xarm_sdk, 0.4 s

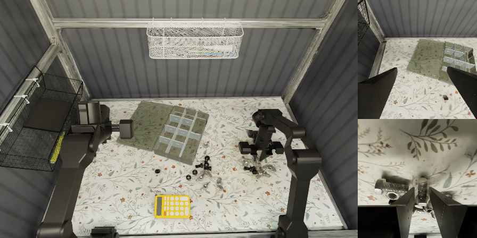R 344 -306 21, -27 1 -96, -2 -100 0, 24. L 349 297 292, 76 -2 -65, -2 -100 1, 86. Camera -116 66 887, 63 -1 -77, -2 -100 0
right.set_servo_cartesian([344.5, -305.9, 20.6, 179.9, 15.6, -1.4])
right.set_gripper_position(238)
left.set_servo_cartesian([348.8, 297.1, 292.5, 179.1, -49.8, -0.3])
left.set_gripper_position(849)

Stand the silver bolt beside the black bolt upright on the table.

right.set_servo_cartesian([344.8, -306.0, 13.9, 179.8, 16.0, -1.6])
right.set_gripper_position(229)
left.set_servo_cartesian([348.9, 296.9, 292.8, 179.1, -49.8, -0.4])
left.set_gripper_position(850)
